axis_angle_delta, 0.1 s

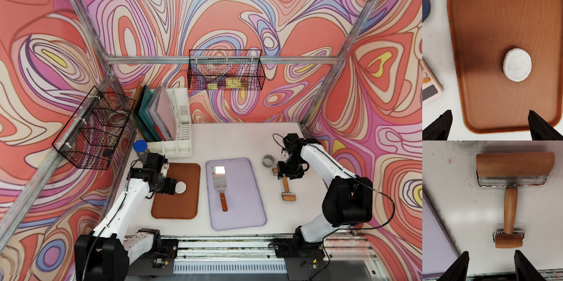R 276 -291 107, -1 -1 -100, -9 -100 1, 52. L 228 277 111, 29 -3 -96, -12 -99 0, 84. Camera -128 59 870, 64 0 -77, 0 -100 -1

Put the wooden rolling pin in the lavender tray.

right position: 1.3 -3.6 -0.9; rotation: 0.21 0.16 0.96 4.5; gripper: 5.3
left position: 0.0 0.0 0.0; gripper: 8.4
